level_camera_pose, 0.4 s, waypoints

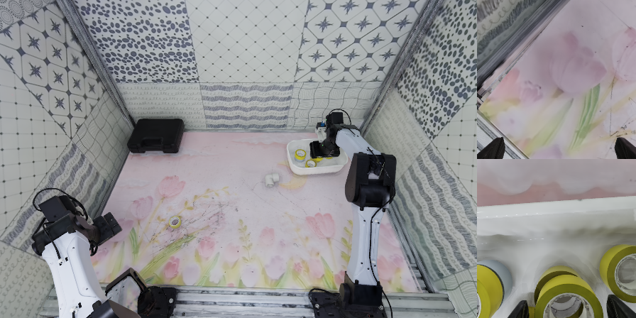R 333 762 643, -3 91 40, 100 0 7, 58. L -446 673 251, -28 91 31, 75 0 66, 93. Camera 805, -2 77 63, 100 3 0
R583691411497591540600500507058 L389668313472591531575500566093

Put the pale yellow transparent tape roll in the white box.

R578673404497591541600499508058 L389668313472591531575501566093
